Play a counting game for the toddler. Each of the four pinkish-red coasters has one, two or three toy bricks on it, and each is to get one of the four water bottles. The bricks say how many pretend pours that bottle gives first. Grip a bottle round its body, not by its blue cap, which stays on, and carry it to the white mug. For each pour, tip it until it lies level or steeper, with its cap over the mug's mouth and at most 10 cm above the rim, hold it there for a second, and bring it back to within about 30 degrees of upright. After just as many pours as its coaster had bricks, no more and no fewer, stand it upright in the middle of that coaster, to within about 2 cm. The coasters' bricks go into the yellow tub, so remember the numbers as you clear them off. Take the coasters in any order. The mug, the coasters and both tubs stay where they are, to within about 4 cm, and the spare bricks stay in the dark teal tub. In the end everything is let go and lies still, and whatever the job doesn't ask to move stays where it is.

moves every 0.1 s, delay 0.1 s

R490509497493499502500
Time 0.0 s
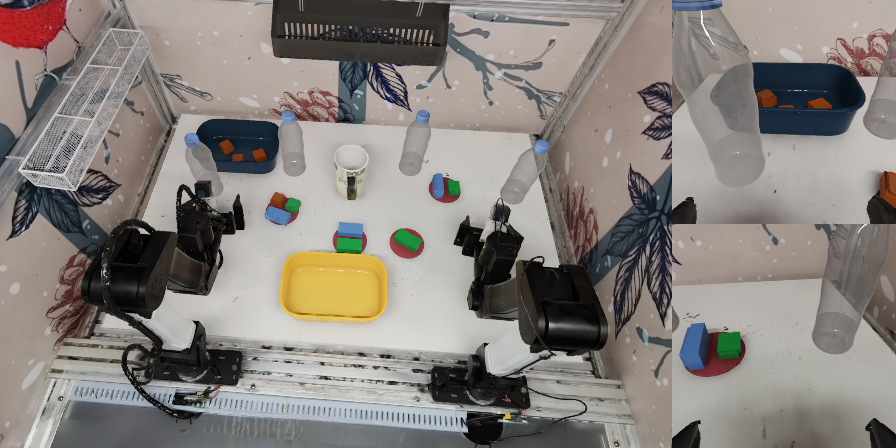C558 R603718379525523594597495475091 L435712393501523597600505498091

R481518493487498504500
R471521491482497506500
R467519491481497506500
R464511495483497506500
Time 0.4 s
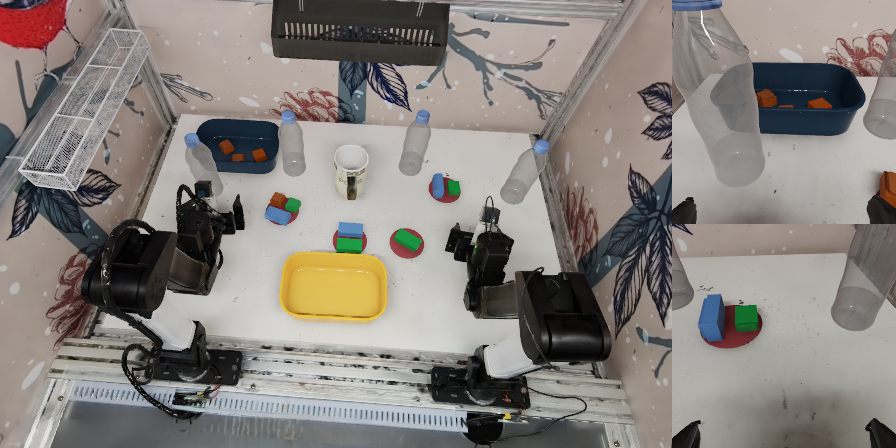C558 R594723377518537591598496482091 L435712393501523597600505498091

R462506496485498506500
R463503498487498506500
R463500498488499505500
R463499499489500505500
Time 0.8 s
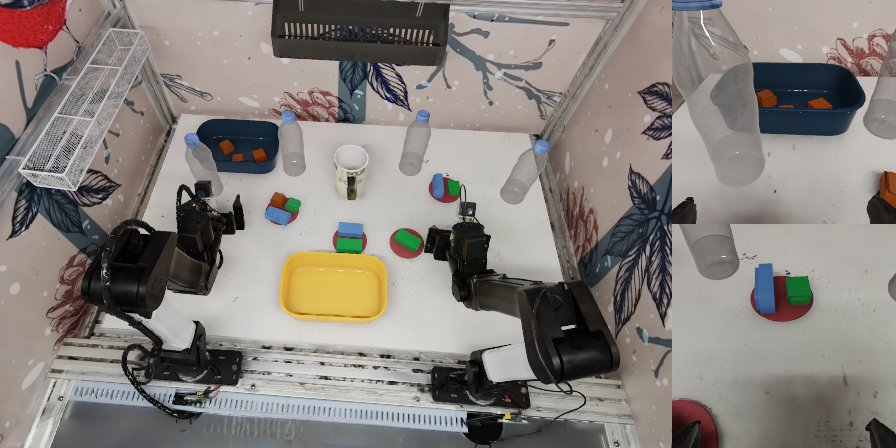C558 R579725377509549586600500490091 L435712393501523597600505498091

R463497499490500504500
R463498500490501503500
R464501500489502501500
R464503500489502500500
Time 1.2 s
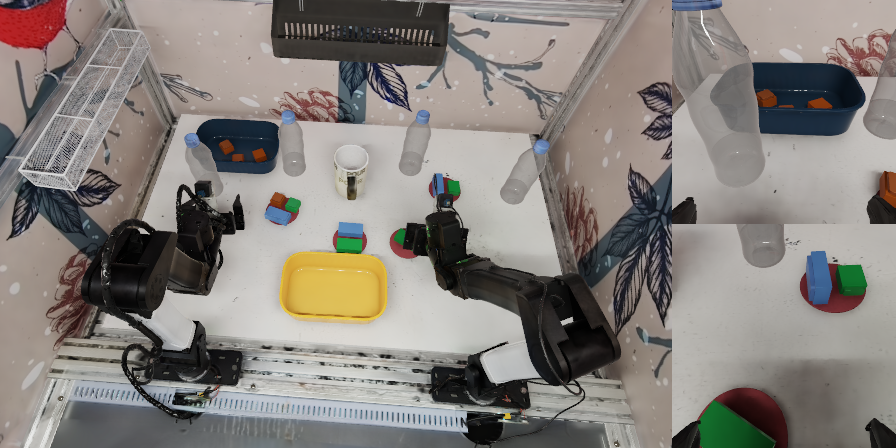C558 R564724378502557582600504495091 L435712393501523597600505498091

R464501500490503499500
R464500500491503499500
R464499501491503499500
R464500501492504498500
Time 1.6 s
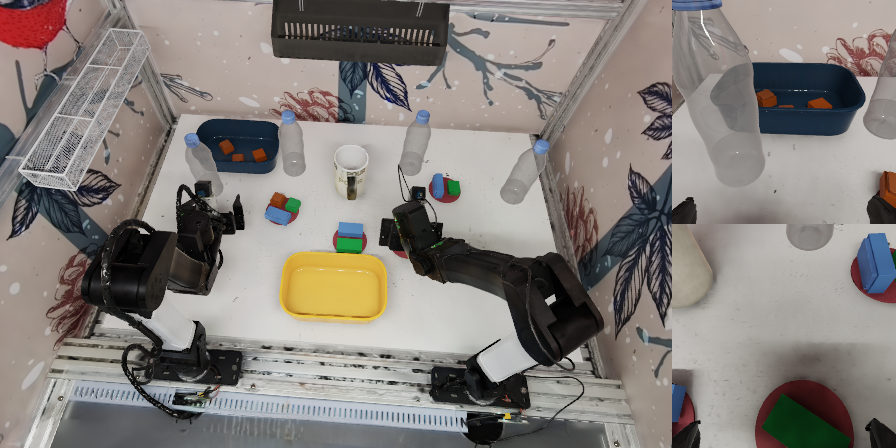C558 R549723379498564577600505498091 L435712393501523597600505498091

R464500501492505497500
R464501500493505496500
R466502499494505496500
R471502499495505495500
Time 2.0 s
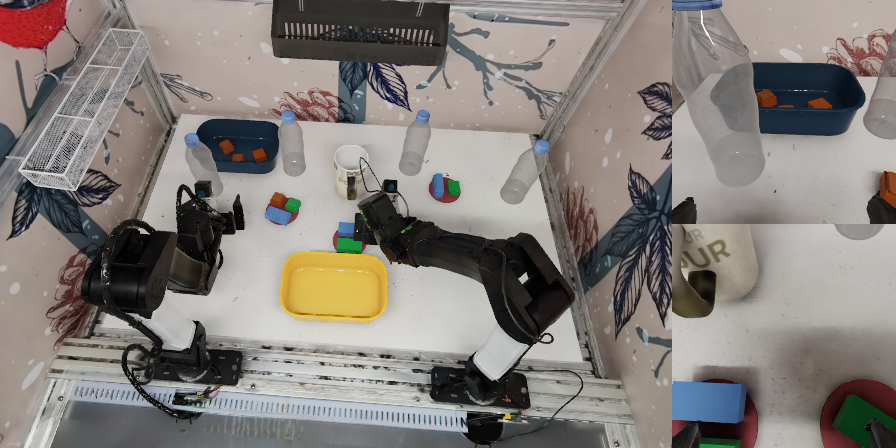C558 R534723381498569572600504499091 L435712393501523597600505498091

R476502499495506495500
R481501500496506495500
R490501500497505496500
R495503500498505496500
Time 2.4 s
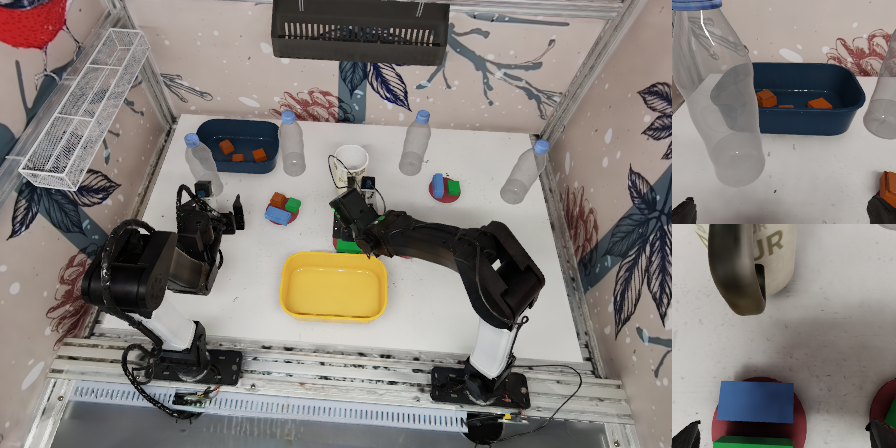C558 R525723381500572569600503497091 L435712393501523597600505498091

R497506501499504496500
R494505503500504496500
R493504502500503497500
R493502503501503497500
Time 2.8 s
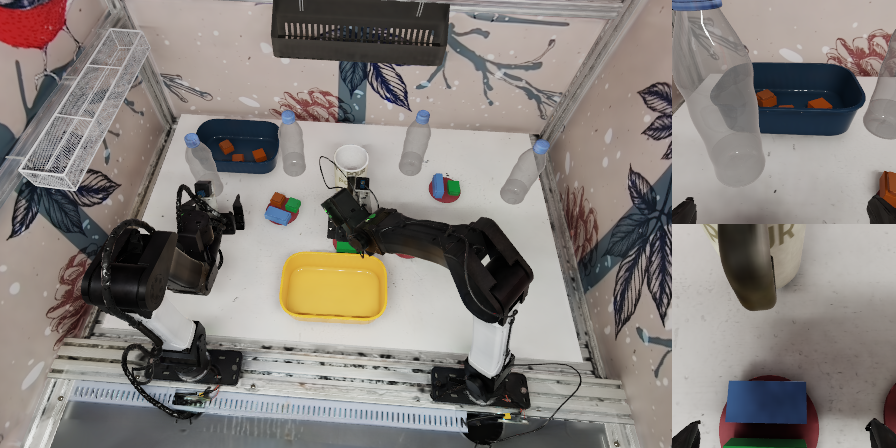C558 R523726381502573568600502495091 L435712393501523597600505498091

R495501503501503497500
R495502503501503497500
R495502503501503497500
R498501502501503497500
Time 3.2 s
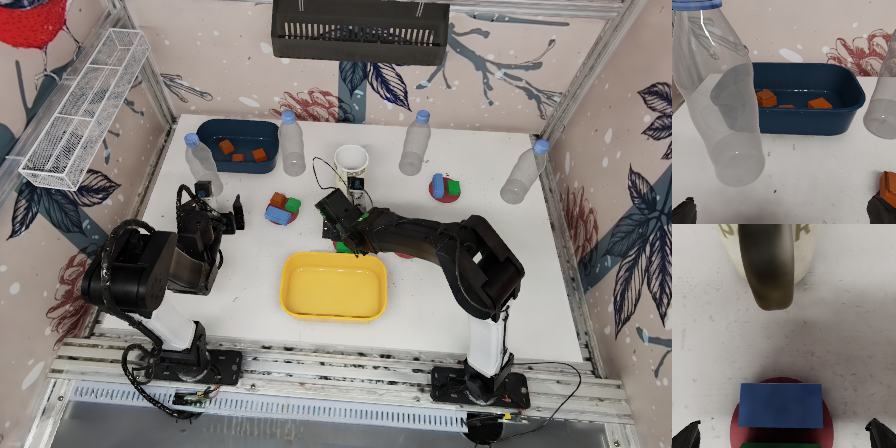C558 R520727382502574568600502495091 L435712393501523597600505498091

R500499502501503497500
R502498501501502497500
R502498502501502497500
R502498502501502497500
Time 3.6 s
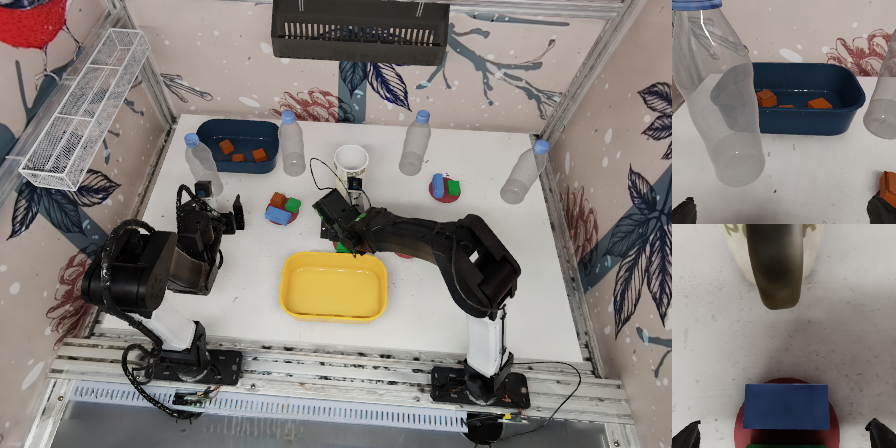C558 R520727382502574568600502495091 L435712393501523597600505498091

R502498502501502497500
R502499501501502497500
hold
hold
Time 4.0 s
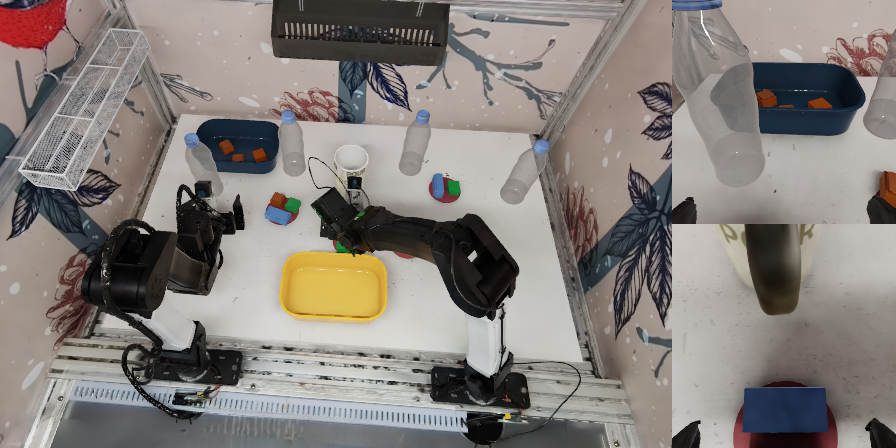C558 R520726382505573568600500493091 L435712393501523597600505498091

hold
hold
hold
hold
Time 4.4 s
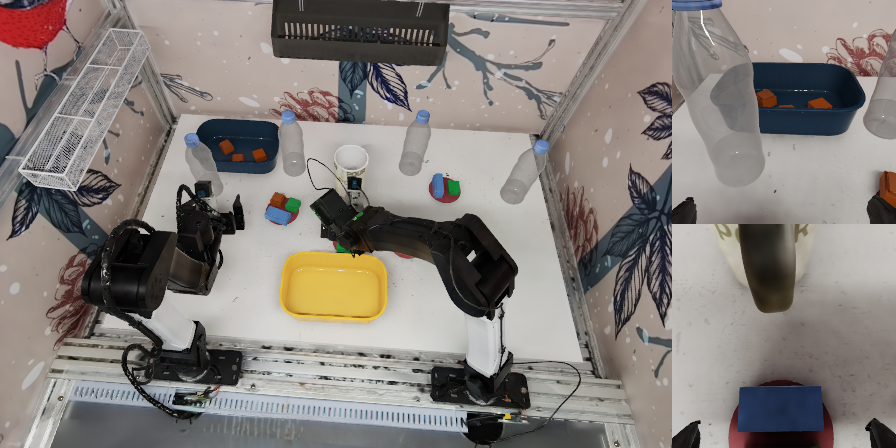C558 R520726382506573568600499493091 L435712393501523597600505498091

hold
R498510504500499501500
R496517507501499502500
R495521509501499503500
R497521508
R500519505500498501500
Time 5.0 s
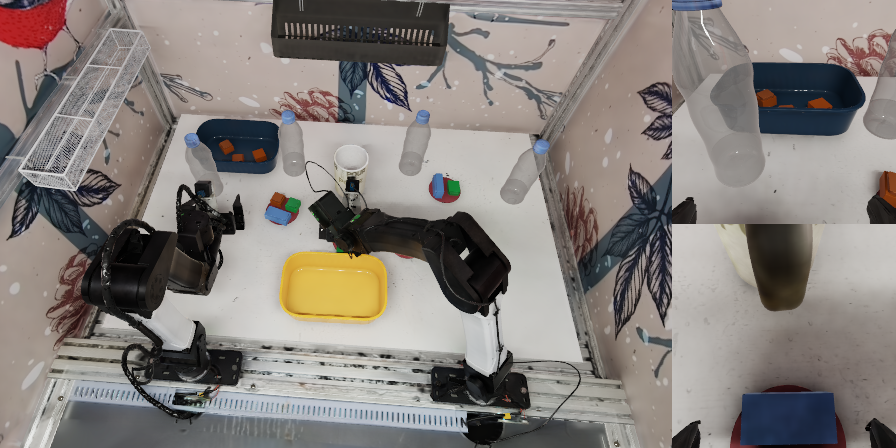C558 R519731384505572569600500493091 L435712393501523597600505498091

R502518503
R503517502
R504517501
R504516501
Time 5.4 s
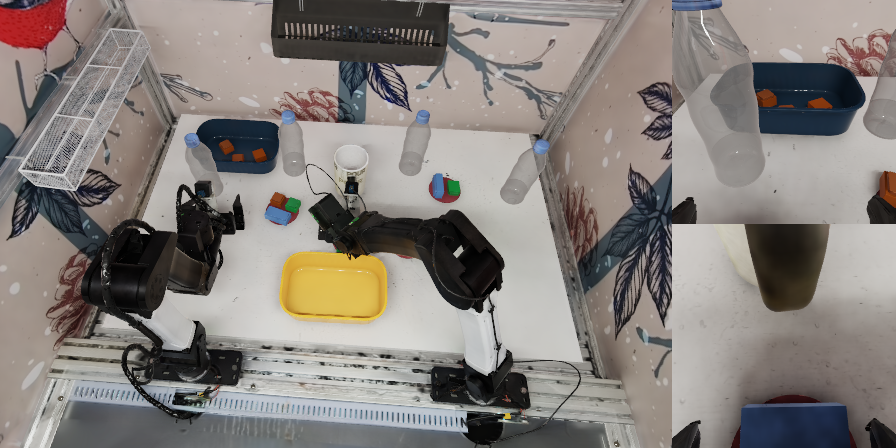C558 R519734385505572569600500492091 L435712393501523597600505498091

R504516500
R503516500
R503514499498498499500
R503511499498498500500
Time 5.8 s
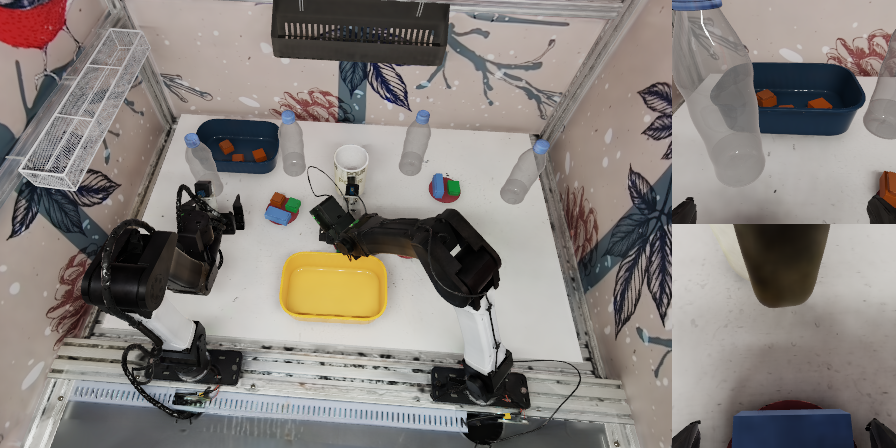C558 R519737386506572569600500492091 L435712393501523597600505498091

R503508498
R502506499
R503506498
R503506498
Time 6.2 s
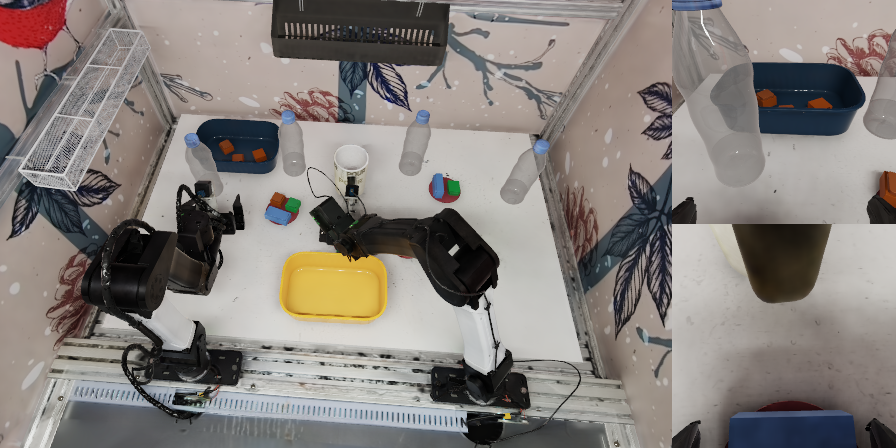C558 R519738386506572569600500492091 L435712393501523597600505498091

R502506498
R500503499
hold
hold
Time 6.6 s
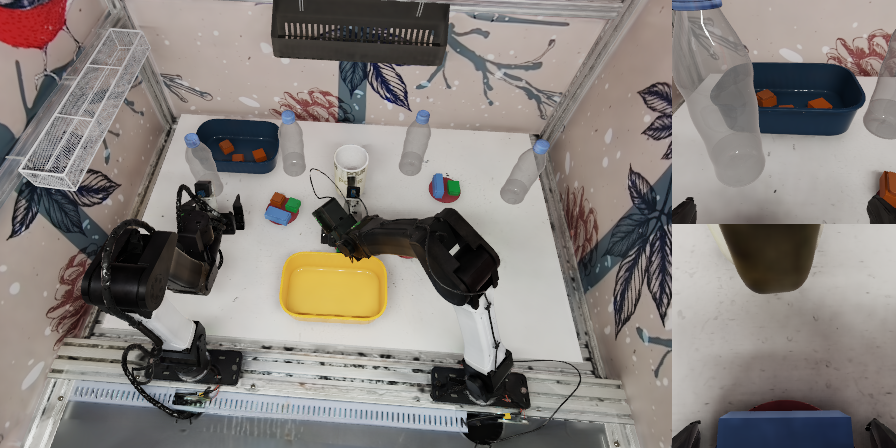C558 R520739386504573568600500494091 L435712393501523597600505498091

hold
hold
hold
hold
R501499500500500499460
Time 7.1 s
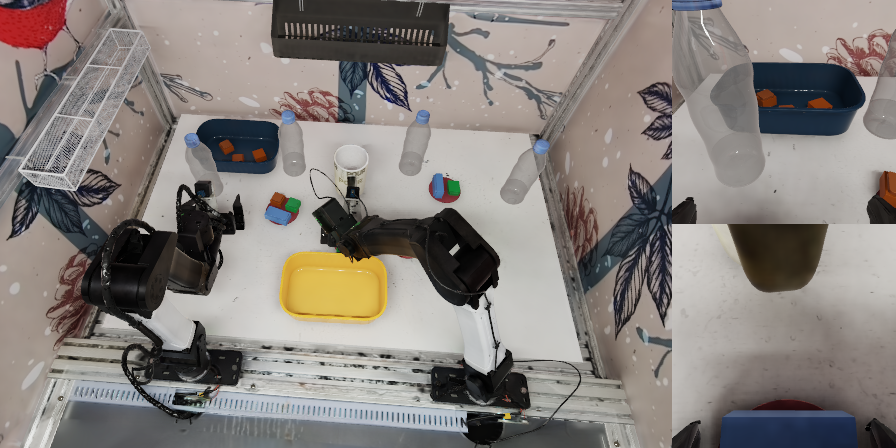C558 R520739385504573568600500494091 L435712393501523597600505498091

R501499500500500499460
R501499500500500499460
R501500500500500500460
R501499500500500500460
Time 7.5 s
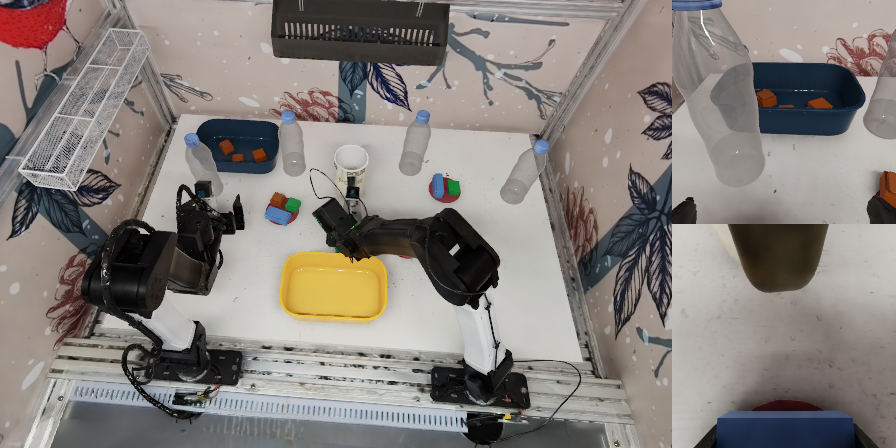C558 R520739385504573568600500494062 L435712393501523597600505498091

R501499500500500500460
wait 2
R506487494497500497490
R512475489494500493490
R510454484496500494490
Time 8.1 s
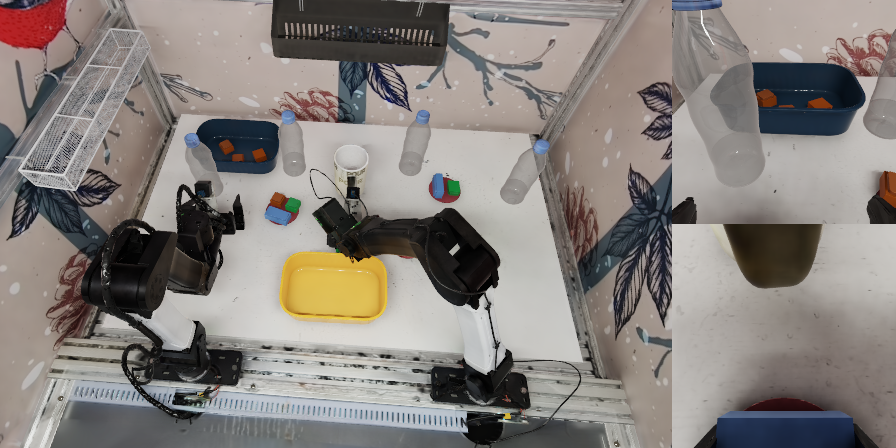C558 R521739384506575566600497494062 L435712393501523597600505498091

R505436483498500497490
R500432472501500501490
R497437460
R498454452501499501490
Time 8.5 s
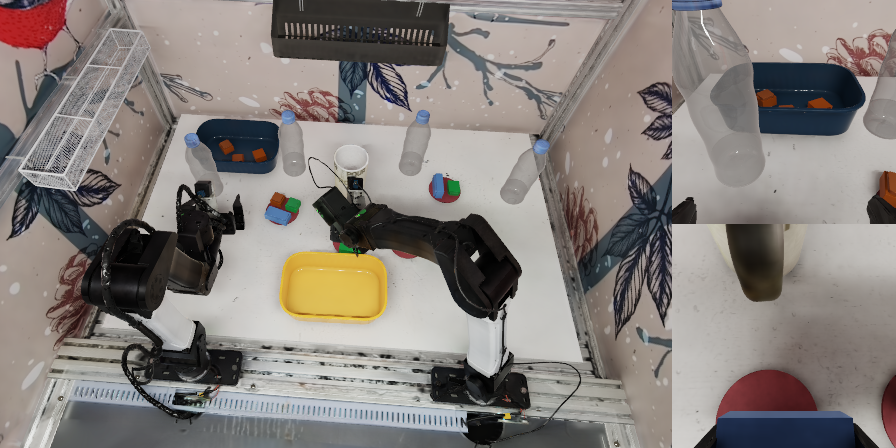C558 R521721377505576565600496497062 L435712393501523597600505498091

R501468452
R505479458501501500490
R504488459502502501490
R500493458504501503490
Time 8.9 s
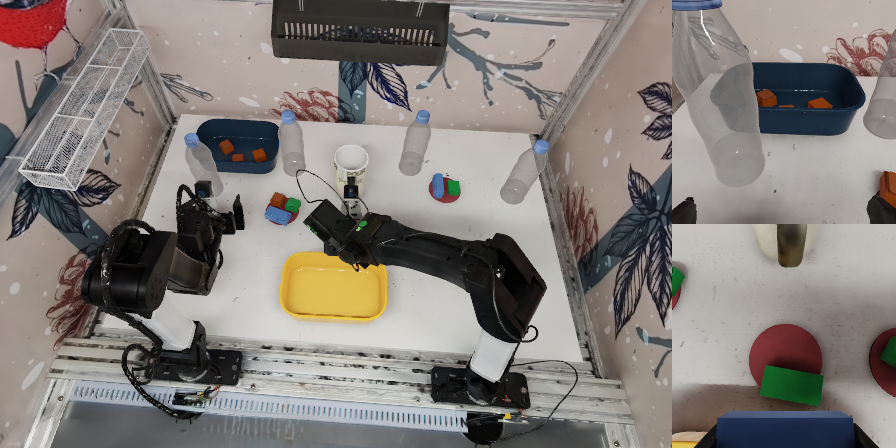C558 R518714363501576565600498501062 L435712393501523597600505498091

R498494467504502504490
R498506476504504504490
R500518484505506504490
R501524487505506503490
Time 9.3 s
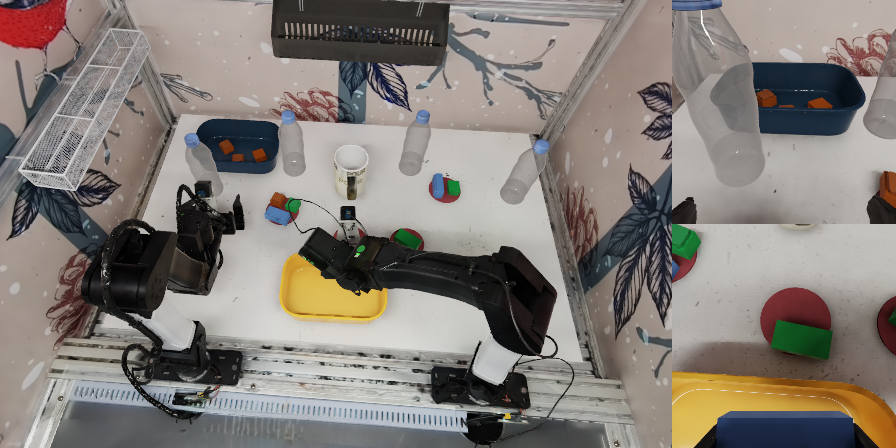C558 R517717353499575566600499502062 L435712393501523597600505498091

R498528492505506503490
R495527499505506504490
R497529502504506502490
R498526502503505502490
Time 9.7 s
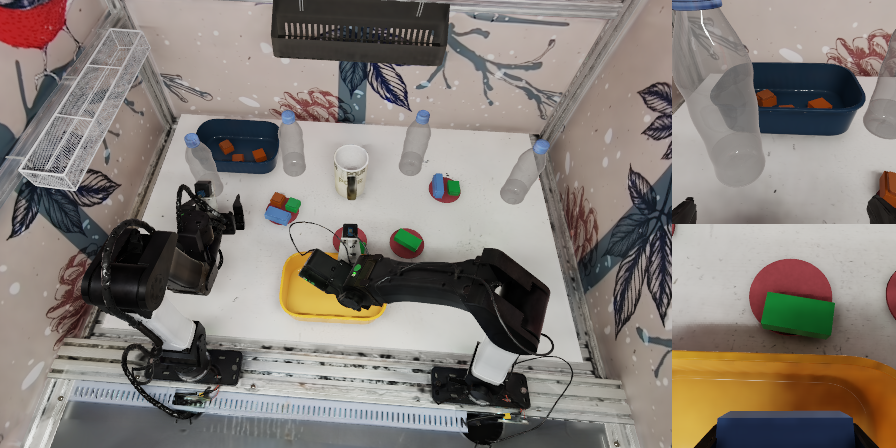C558 R518727349501575566600499499062 L435712393501523597600505498091

R497519502504504502490
R498515502504503501490
R499513502503502501490
R500512501503502500490
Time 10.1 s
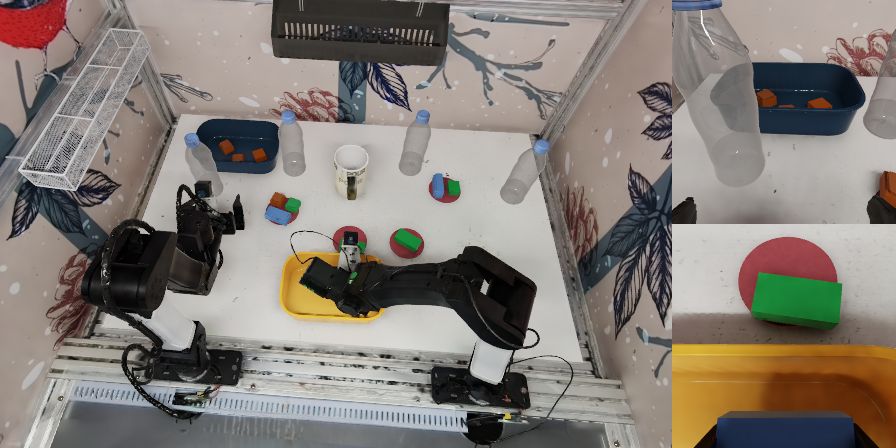C558 R517733349501575567600500498062 L435712393501523597600505498091

R500511501503502499490
R500510501503502499490
R501510501503502499490
R502510500502502499490
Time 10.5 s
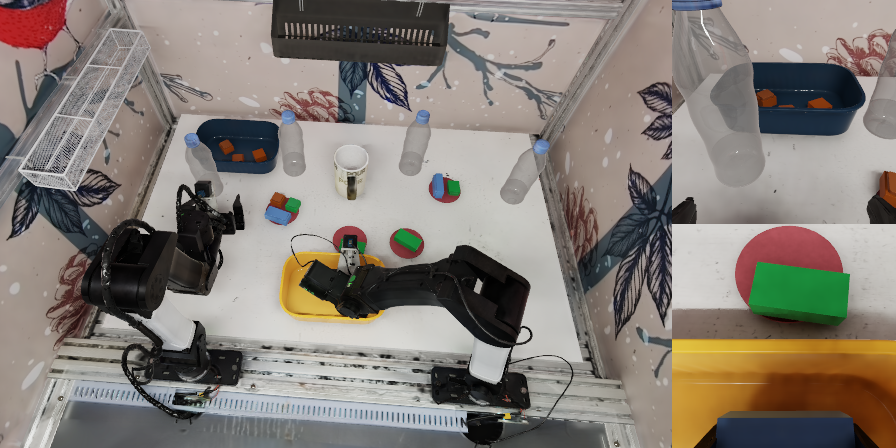C558 R517736349501574567600500498062 L435712393501523597600505498091

R502508500502502499490
R501505501502502499490
R501503501502502499490
R501503501502502499490
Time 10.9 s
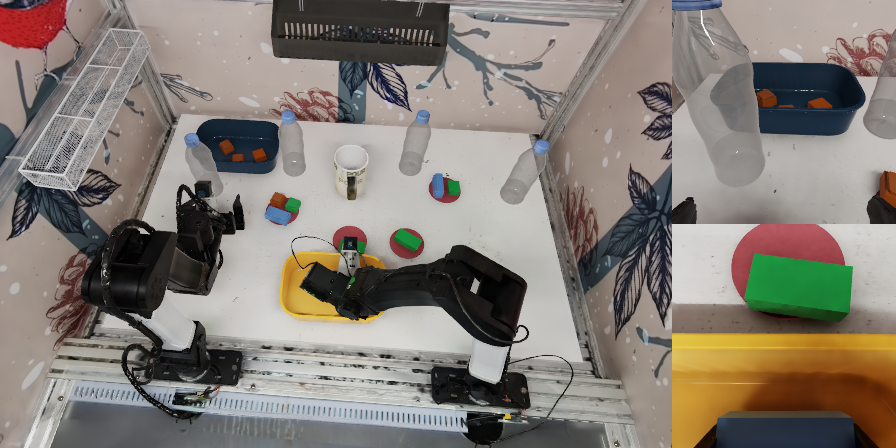C558 R517737349501574567600500498062 L435712393501523597600505498091

R502503500502502499490
R502502500502502499490
R502501500
hold
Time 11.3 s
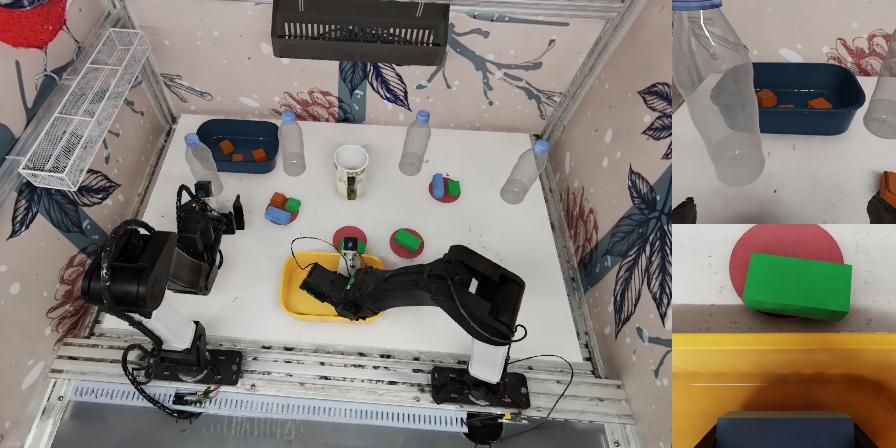C558 R517738349502574567600500497062 L435712393501523597600505498091

hold
hold
hold
hold
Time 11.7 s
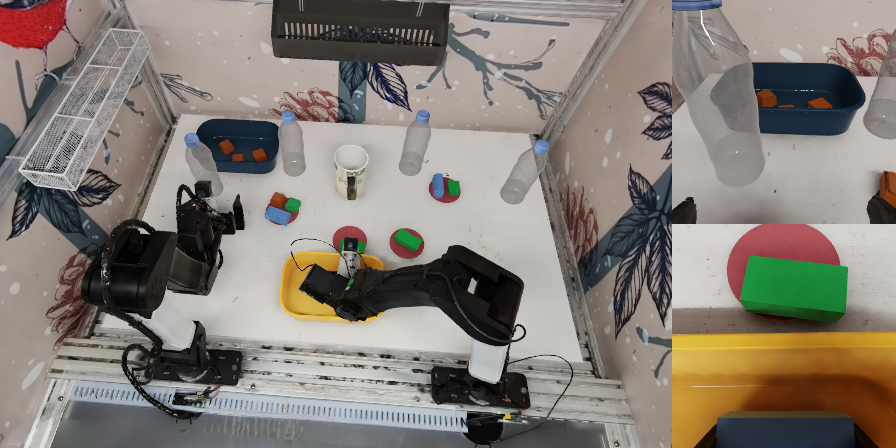C558 R518738349503573568600500496062 L435712393501523597600505498091

R500501500500500500515
R500501500500500500515
R500501500500500500514
hold
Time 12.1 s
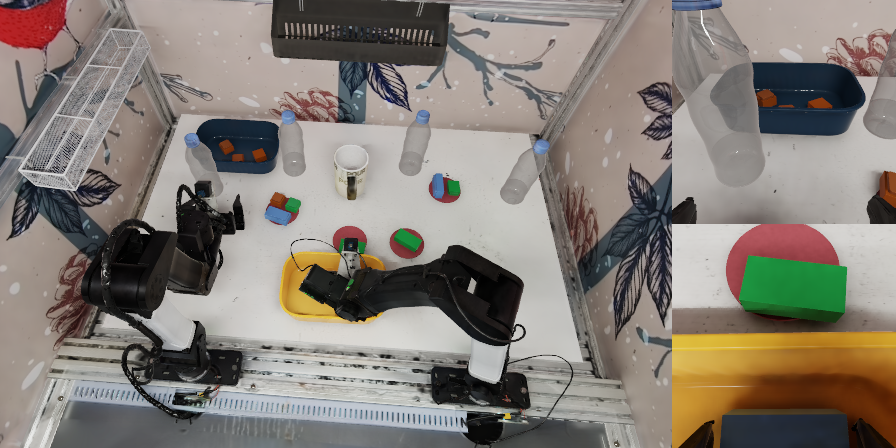C558 R518738349503573568600500496076 L435712393501523597600505498091

hold
hold
R508488496498500495500
R516476493496499491500
R511458493494496492500
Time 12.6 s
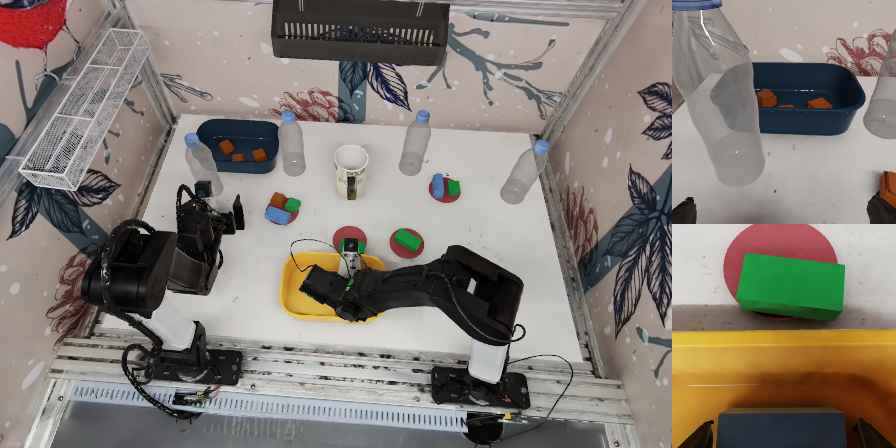C558 R520738348507574567600495496077 L435712393501523597600505498091

R500440497494493496500
R494443500492488495500
R497457500489484491500
R504476499485480486500
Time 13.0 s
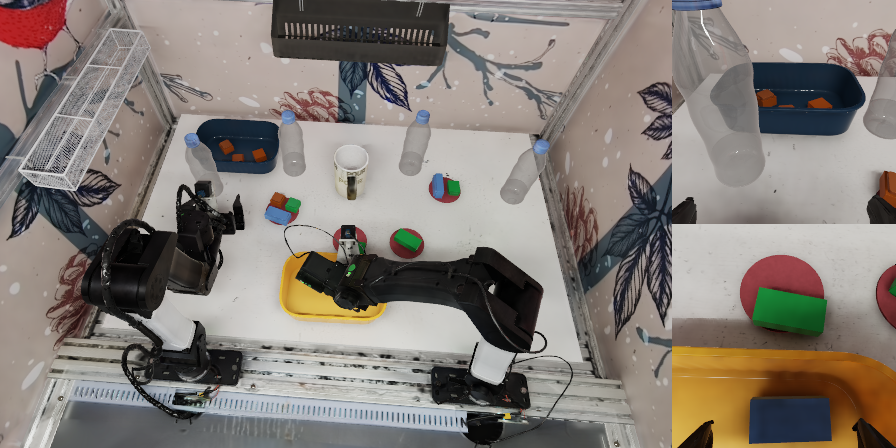C558 R518722349504576565600492503077 L435712393501523597600505498091

R507483499484478485500
R504485500484477486500
R501486500484476487500
R499489502483475488500
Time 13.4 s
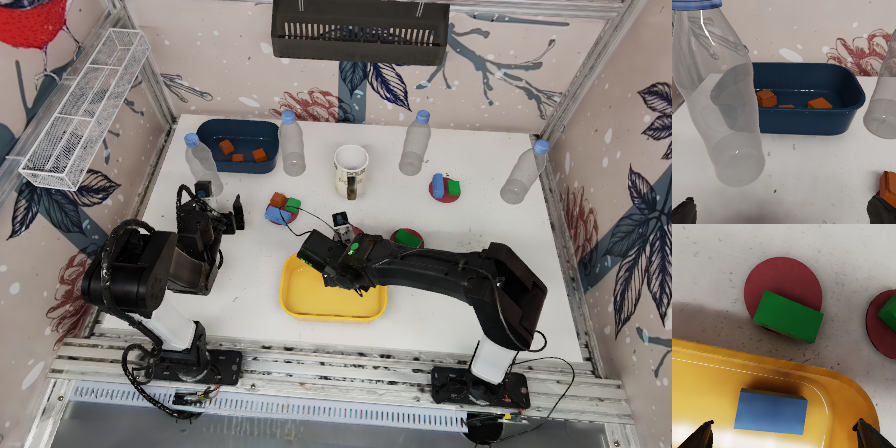C558 R520717352504583556596480522077 L435712393501523597600505498091

R500494503482474488500
R501497503482474489500
R501497502482473490500
R500496502482472492500
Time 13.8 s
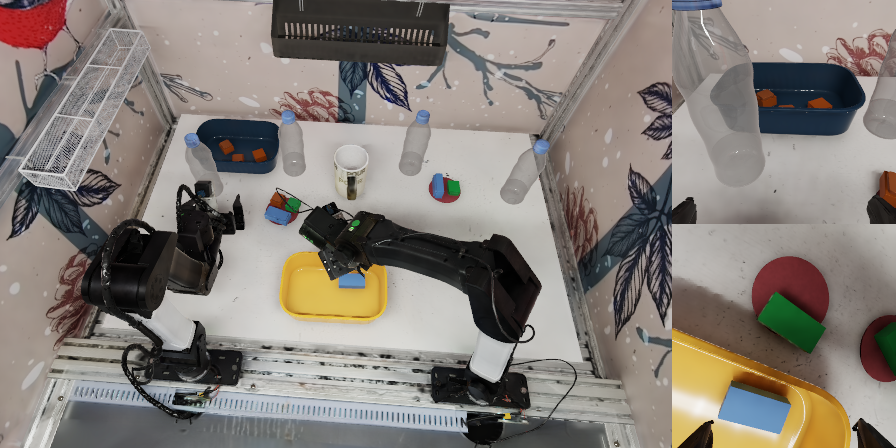C558 R521715356503589545586475544077 L435712393501523597600505498091

R499496503482472494500
R499496504482471495500
R499496504482471496500
R499497504482471497500
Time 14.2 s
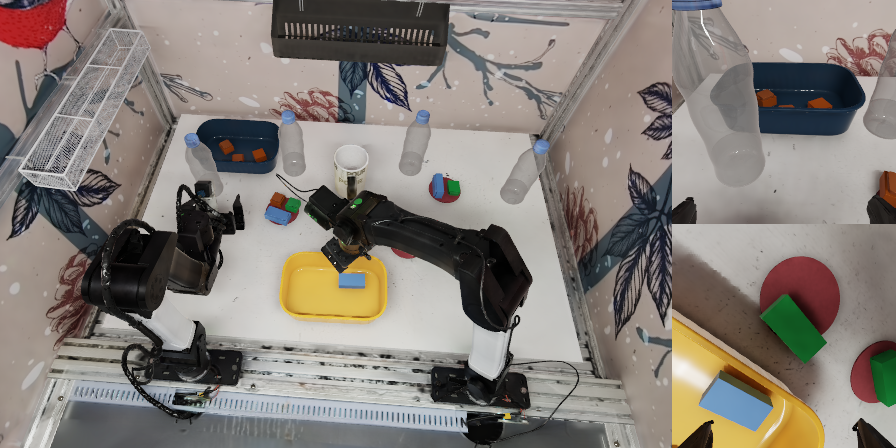C558 R521715362500595532572477566077 L435712393501523597600505498091

R499497503482471498500
R500498503482471499500
R500498502482471500500
R501499501480471500500
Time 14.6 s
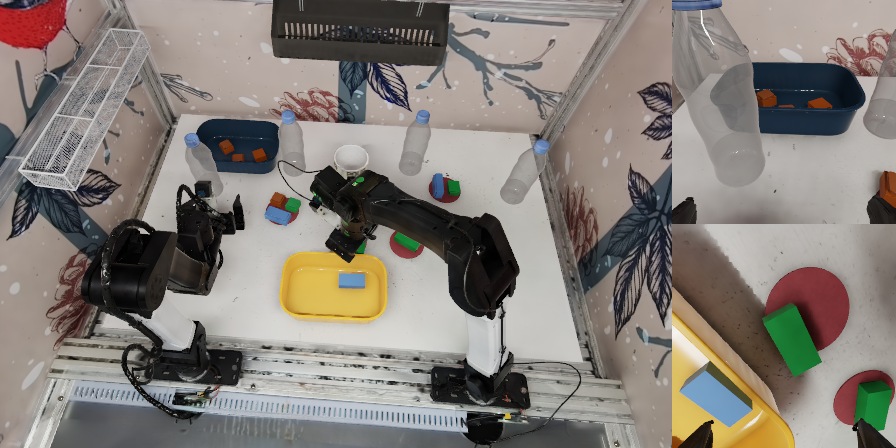C558 R522716368497598520554485583077 L435712393501523597600505498091

R502498500479472500500
R500499502479472501500
R500499503479474501500
R500497497483480502500
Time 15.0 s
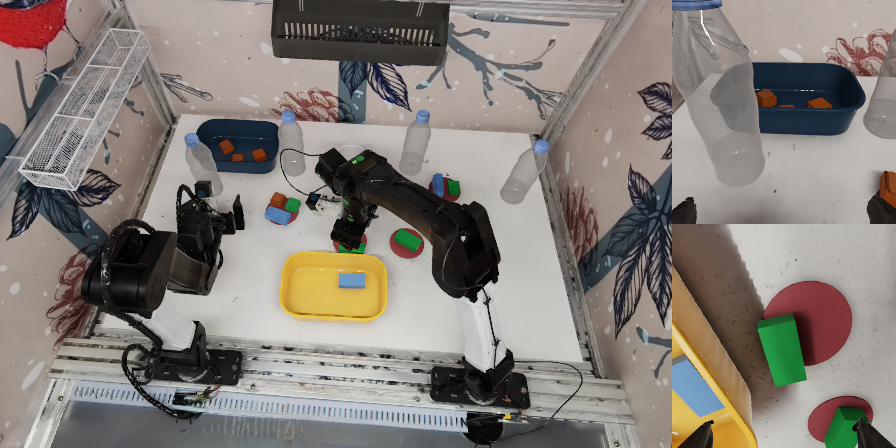C558 R521717375496600505533496594077 L435712393501523597600505498091

R500500494486484502500
R500501489488488502500
R497501493490491503500
R497502495491493504500
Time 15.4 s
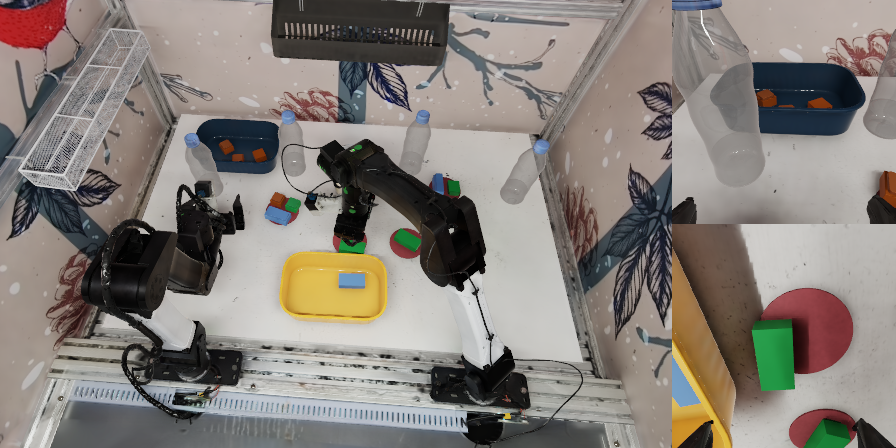C558 R521720377497600498522503598077 L435712393501523597600505498091

R497502495492494504500
R497501496493495504500
R497500497493495504500
R496500497493495505500
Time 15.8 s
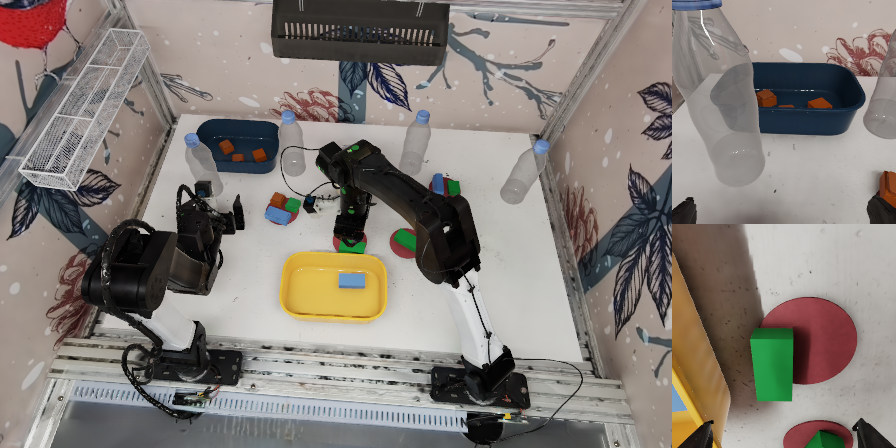C558 R520722378497600496518504598077 L435712393501523597600505498091

R497498496493496504500
R498496494494497504500
R498495493494498504500
R499494491494499504500
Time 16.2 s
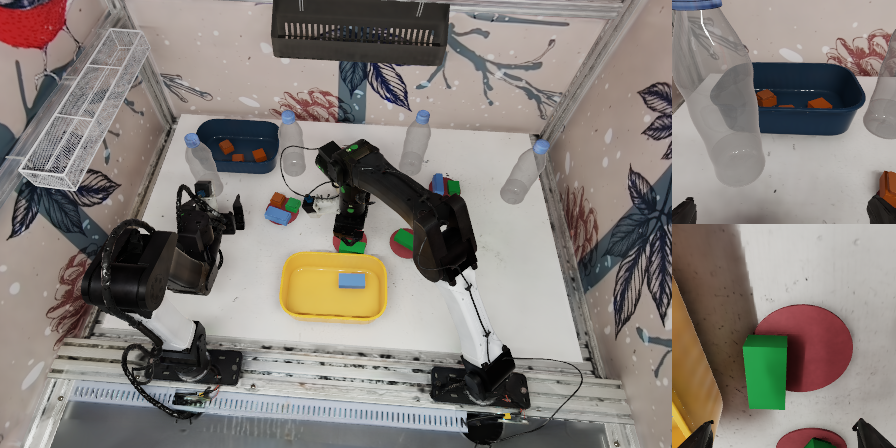C558 R519723379497600496516505599077 L435712393501523597600505498091

R499494491494499504500
R499494491494499504500
R500494492494499503500
R500495494496499502500
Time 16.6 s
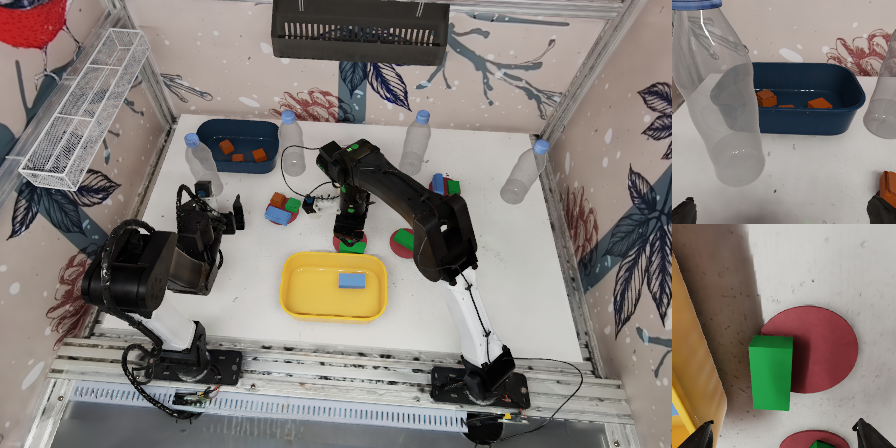C558 R519723378495600492515508599077 L435712393501523597600505498091

R499496497
R499499498
R500499499
hold
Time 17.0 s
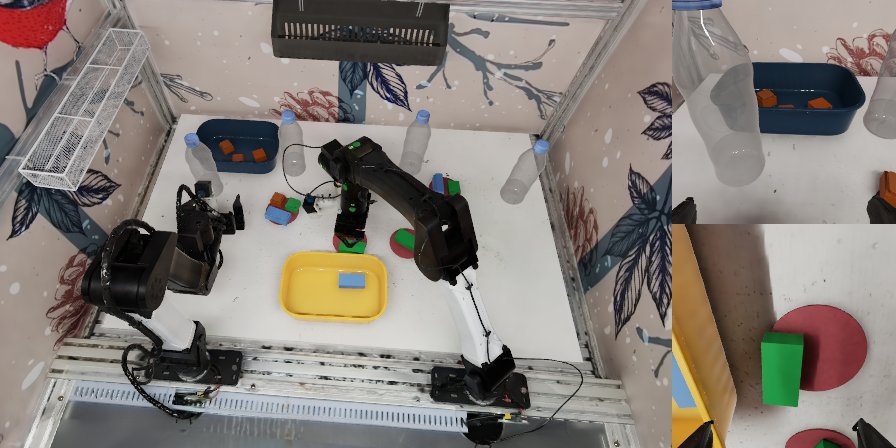C558 R519722377493599490514511598077 L435712393501523597600505498091

hold
hold
R498513503501500501473
R497524505502500502473
R496525504502500502485
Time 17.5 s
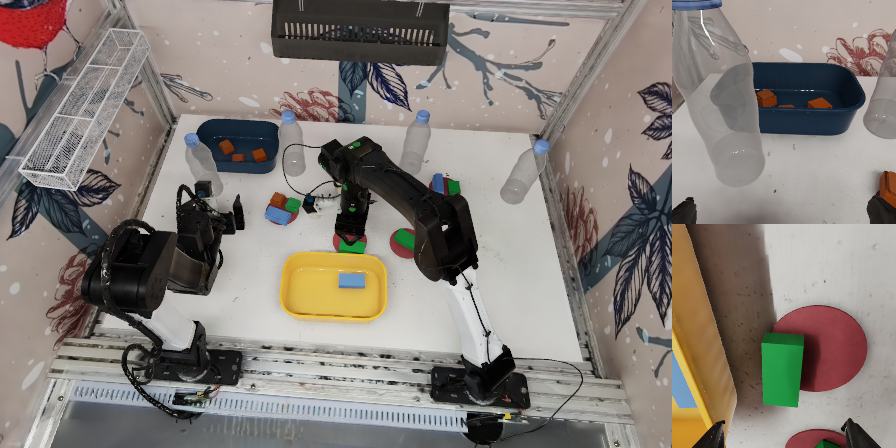C558 R519724377493599490514511598050 L435712393501523597600505498091

R497526503
R496522504502500502500
R498522501
R498519501
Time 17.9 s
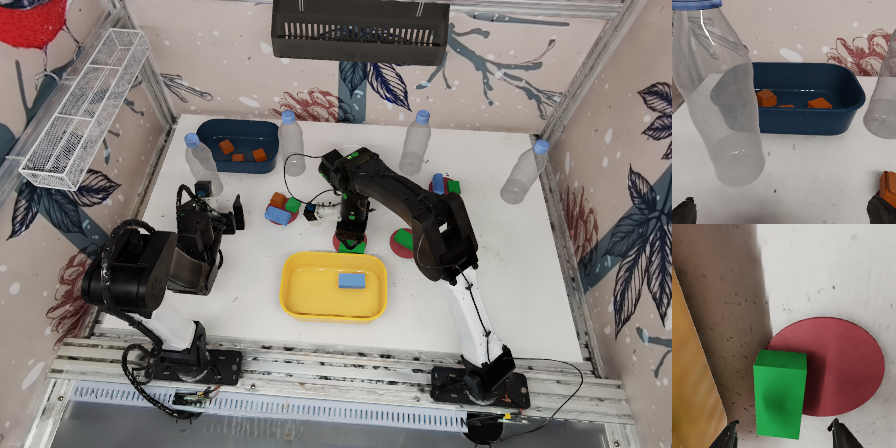C558 R519731377493599490514511598049 L435712393501523597600505498091

R498516500
R498513501
R499512501
R500513499500501501500
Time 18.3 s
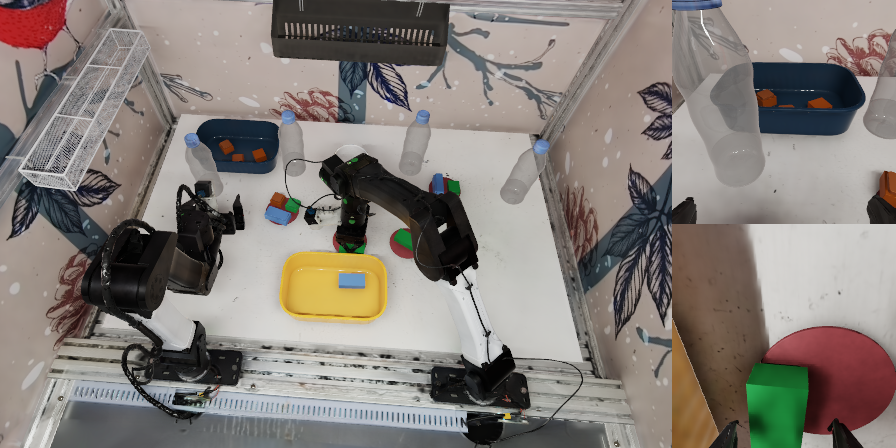C558 R519735376493599490514511598049 L435712393501523597600505498091

R500513498
R499512499
R499511499
R500508500
